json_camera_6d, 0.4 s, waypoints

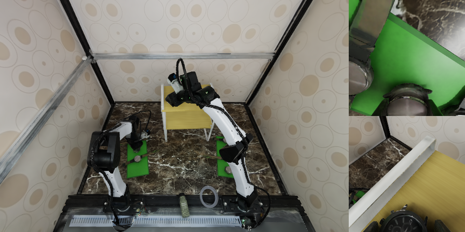R -17 -102 768, -59 -7 81, 72 -50 48, 56. L -247 204 928, -2 64 77, 67 58 -46, 39. Camera 876, 1 -64 -77
{"right": {"position": [-0.017, -0.102, 0.768], "rotation": [-0.368, -0.863, -0.346, 0.720, -0.500, 0.481], "gripper": 0.056}, "left": {"position": [-0.247, 0.204, 0.928], "rotation": [0.739, -0.505, 0.446, 0.673, 0.575, -0.464], "gripper": 0.039}}

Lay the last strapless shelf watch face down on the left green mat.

{"right": {"position": [-0.016, -0.101, 0.767], "rotation": [-0.368, -0.863, -0.345, 0.720, -0.500, 0.481], "gripper": 0.050}, "left": {"position": [-0.247, 0.204, 0.928], "rotation": [0.739, -0.505, 0.446, 0.673, 0.576, -0.464], "gripper": 0.050}}
